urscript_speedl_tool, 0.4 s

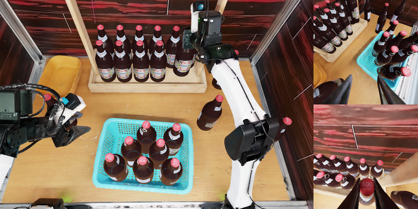R 142 542 612, -17 44 88, 98 1 18, 28. L -207 585 254, 62 66 42, 56 0 -83, 55. Camera 867, 3 88 48, 100 -3 0

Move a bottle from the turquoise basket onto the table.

speedl(in_tool([-0.008, -0.030, 0.028, 0.03, -0.06, 0.00]), a=5) # right
rq_move(255) # right
speedl(in_tool([0.030, 0.095, 0.052, -0.11, -0.20, 0.11]), a=5) # left
rq_move(102) # left
